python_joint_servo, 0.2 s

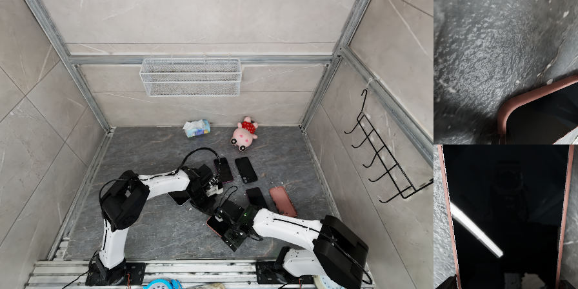R joints 54 74 35 -42 0 6, 126 -133 25, 9 12 -99, 74 -68 -2, 72. L joints -45 118 79 -45 31 -6, 219 -35 19, -31 -42 -85, -55 -65 52, 3. Camera -117 -57 888, 64 -1 -77, -1 -100 0
right.servo_j([0.950, 1.298, 0.610, -0.735, 0.006, 0.111])
right.gripper.move(0.072)
left.servo_j([-0.788, 2.067, 1.375, -0.784, 0.544, -0.110])
left.gripper.move(0.003)

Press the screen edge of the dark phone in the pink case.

right.servo_j([0.954, 1.331, 0.576, -0.710, 0.037, 0.119])
left.servo_j([-0.822, 2.126, 1.346, -0.751, 0.537, -0.094])
left.gripper.move(0.011)
